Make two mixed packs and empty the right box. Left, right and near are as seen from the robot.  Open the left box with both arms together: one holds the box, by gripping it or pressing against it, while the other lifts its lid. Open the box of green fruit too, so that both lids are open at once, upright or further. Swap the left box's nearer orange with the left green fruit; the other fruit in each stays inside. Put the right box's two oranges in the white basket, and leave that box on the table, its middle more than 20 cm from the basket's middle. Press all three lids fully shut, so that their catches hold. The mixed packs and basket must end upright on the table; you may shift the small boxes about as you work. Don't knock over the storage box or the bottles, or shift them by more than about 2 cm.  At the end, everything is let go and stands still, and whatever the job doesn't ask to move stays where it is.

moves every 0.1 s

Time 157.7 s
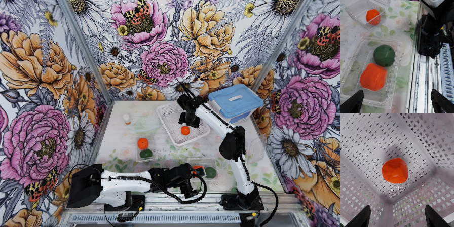C551 R528689381500598520596505473073 L534692300577562517521502402093

R539477471496505496500
R541481473497505496500
R542488476497506496500
R543495476497505496500
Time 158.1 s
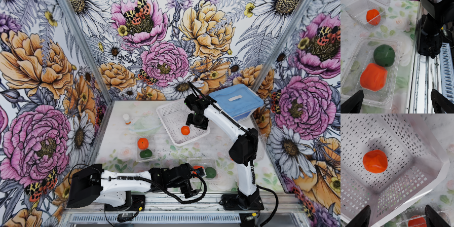C551 R540683371505599516595500468073 L534692300577562517521502402093

R544498475497505496500
R531496484499503498500
R529494487501503498505
R531497485500502498505
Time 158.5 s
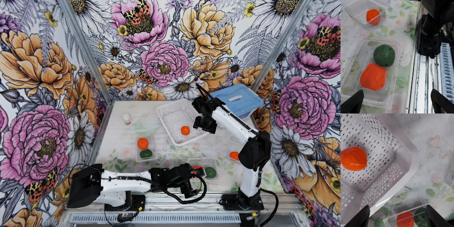C551 R551682366509599513593496464076 L534692300577562517521502402093

R539501478499503497500
R533498484499502497500
R533498484500502498500
R534500483499501497500
